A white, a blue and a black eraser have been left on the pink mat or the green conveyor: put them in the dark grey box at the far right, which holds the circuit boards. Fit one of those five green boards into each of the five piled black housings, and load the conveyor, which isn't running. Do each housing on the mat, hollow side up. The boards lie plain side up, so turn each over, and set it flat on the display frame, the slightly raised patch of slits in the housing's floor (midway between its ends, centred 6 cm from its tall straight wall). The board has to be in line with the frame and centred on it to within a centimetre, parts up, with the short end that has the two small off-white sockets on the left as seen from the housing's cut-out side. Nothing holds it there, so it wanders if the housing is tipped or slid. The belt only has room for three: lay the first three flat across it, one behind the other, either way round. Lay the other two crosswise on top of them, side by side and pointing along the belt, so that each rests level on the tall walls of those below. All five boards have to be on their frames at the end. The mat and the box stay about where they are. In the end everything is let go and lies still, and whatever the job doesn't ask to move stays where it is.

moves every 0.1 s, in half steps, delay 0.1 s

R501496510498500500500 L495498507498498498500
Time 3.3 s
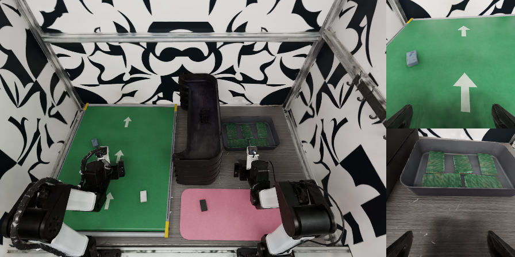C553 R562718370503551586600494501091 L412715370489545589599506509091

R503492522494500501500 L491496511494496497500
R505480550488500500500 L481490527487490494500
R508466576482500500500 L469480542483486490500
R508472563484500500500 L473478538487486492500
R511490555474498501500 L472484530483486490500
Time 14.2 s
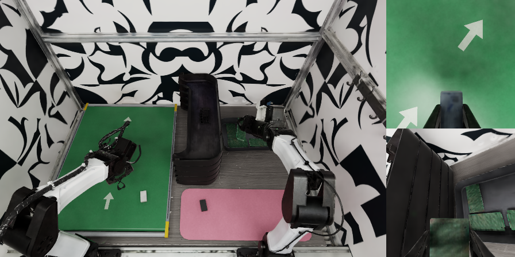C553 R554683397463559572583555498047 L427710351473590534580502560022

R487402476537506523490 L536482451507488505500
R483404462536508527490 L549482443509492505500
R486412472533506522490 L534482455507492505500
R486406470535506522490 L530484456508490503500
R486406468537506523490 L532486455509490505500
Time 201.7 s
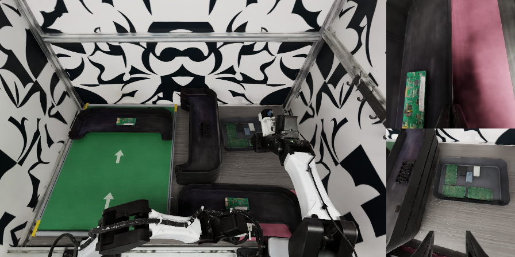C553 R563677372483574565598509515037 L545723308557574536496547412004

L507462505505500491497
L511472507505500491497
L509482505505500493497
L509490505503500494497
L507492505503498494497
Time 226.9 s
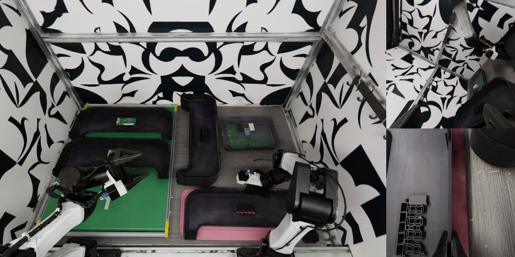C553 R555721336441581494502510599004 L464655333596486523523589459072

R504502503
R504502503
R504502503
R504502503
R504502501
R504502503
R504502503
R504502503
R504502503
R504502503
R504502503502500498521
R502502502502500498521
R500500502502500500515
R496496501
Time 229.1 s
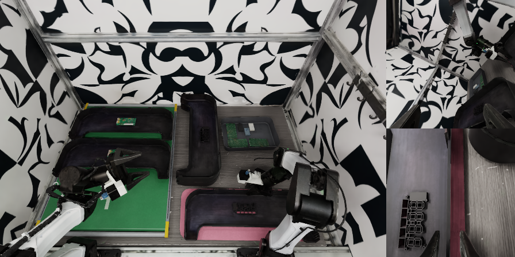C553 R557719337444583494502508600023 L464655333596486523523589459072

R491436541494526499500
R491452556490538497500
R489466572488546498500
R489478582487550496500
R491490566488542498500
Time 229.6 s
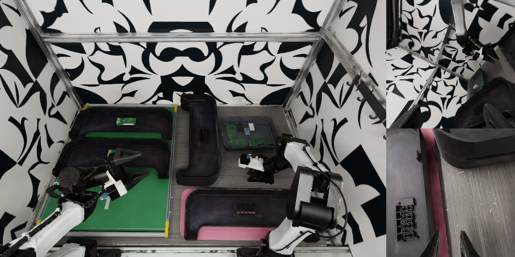C553 R558709348447585503519508598023 L464655333596486523523589459072

R494494573489544495500
R497496581491548493500
R498496573495540493500
R499496581495544493508
R499496587495548491508
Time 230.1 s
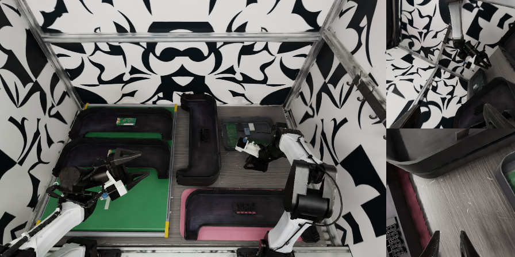C553 R556707361451587511542512590025 L464655333596486523523589459072

R500496577497540492505
R497496581499544492532
R497498587497548490532
R498498575499538492516
R497498583501542492500
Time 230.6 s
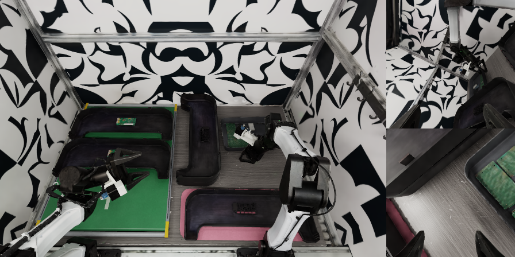C553 R556707374459590518563513577062 L464655333596486523523589459072

R499498587501550492500
R495498602501556490500
R492498610503560490500
R492500608503562490500
R494502608503564490500
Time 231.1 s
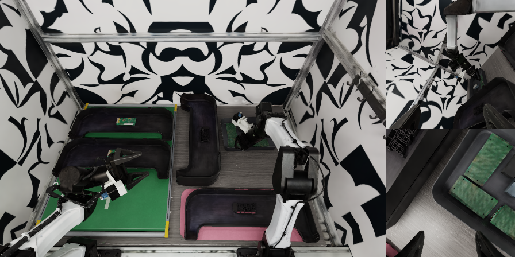C553 R555708389471592525582511557062 L464655333596486523523589459072

R496504603505566489500
R495506598505564489500
R499504569505550491500
R500506561505544493500
R501508552505540493500
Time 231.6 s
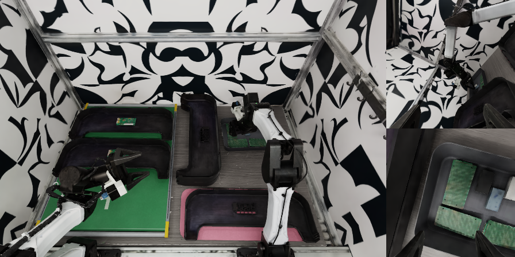C553 R553709405486594532596505528062 L464655333596486523523589459072

R497510557507538493500
R496508543507528495500
R494512533505524495500
R498510531508520497500
R498510533510518497500
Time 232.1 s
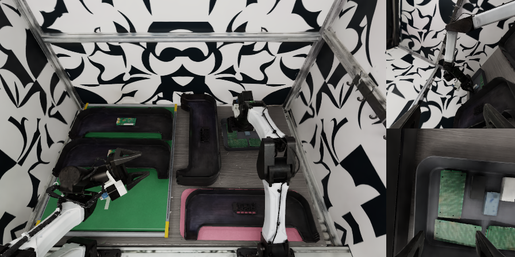C553 R553712410493594533599503512062 L464655333596486523523589459072

R494512533510516497500
R493508535510512497500
R492510533510510497500
R494510531512508496500
R496506529512506496500
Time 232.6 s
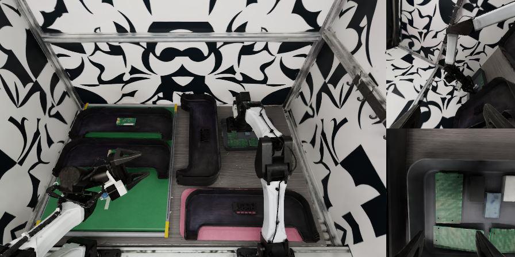C553 R553715411496595532600502506062 L464655333596486523523589459072

R494506527512506498500
R493506523510504499500
R493508521508504497500
R494508517506504497500
R494508517506504497500
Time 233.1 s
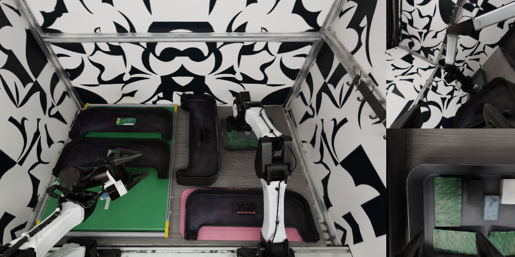C553 R553715413497594534600502504062 L464655333596486523523589459072

R494506515506502499500
R498500514506502499500
R501498510
R503498504
hold
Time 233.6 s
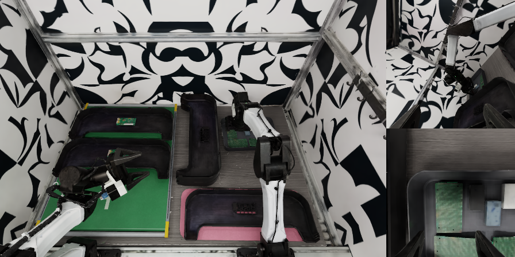C553 R552715415498593537600501503062 L464655333596486523523589459072

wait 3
R500508498
R498514498
R498528498
R497542496
R497536496
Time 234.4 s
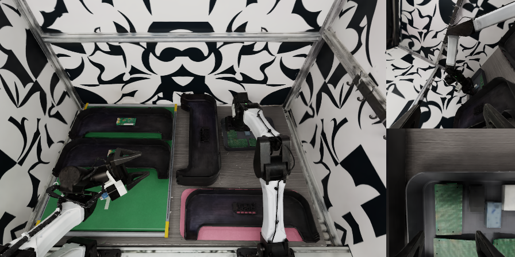C553 R552717415498593538600500503062 L464655333596486523523589459072

R496536499
R494530503
R495528505
R496526503
R496524501
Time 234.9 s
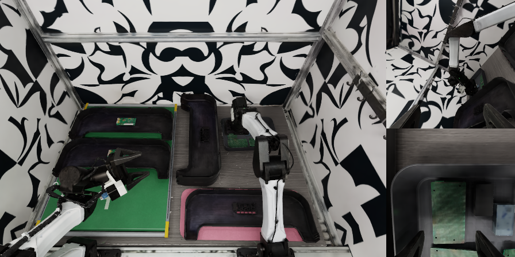C553 R552723415498593537600500503062 L464655333596486523523589459072

R498522498
R498522500
R498520500
R498520498
R498518498
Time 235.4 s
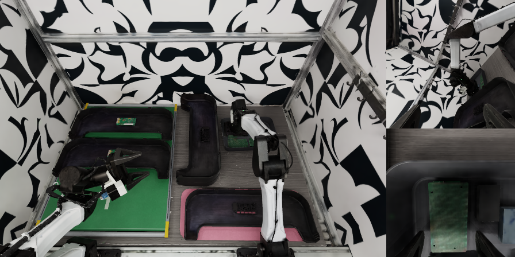C553 R552726415498593537600501503062 L464655333596486523523589459072

R498512498
R498510498
R497508496
R497506496
R497508496
